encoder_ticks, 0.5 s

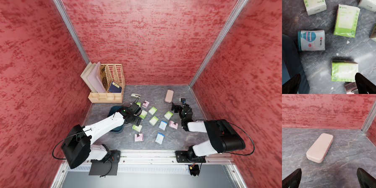R joints 7 91 21 54 10 0, 395 -289 117, 96 -7 -27, -5 -100 8, 90. L joints -41 83 55 -42 -7 -17, 247 116 97, 32 -11 -94, -39 -92 -2, 90. Camera -50 58 797, 63 -1 -77, 0 -100 1
2123,3082,2285,2664,2156,2049,90,1583,2996,2672,1565,1968,1853,90

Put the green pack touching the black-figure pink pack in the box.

2123,3082,2285,2664,2156,2049,90,1535,3064,2740,1463,2000,1809,90
